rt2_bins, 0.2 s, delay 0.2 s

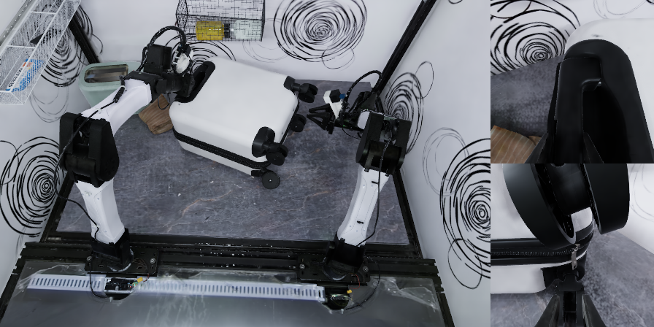R 513 -269 99, 35 92 -18, 93 -36 -2, 23. L 542 159 203, 71 -30 -63, -38 -92 0, 29. Camera -176 -43 894, 51 0 -86, 3 -100 2

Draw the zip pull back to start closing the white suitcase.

0 128 128 128 128 128 128 192 128 128 128 128 128 128 193
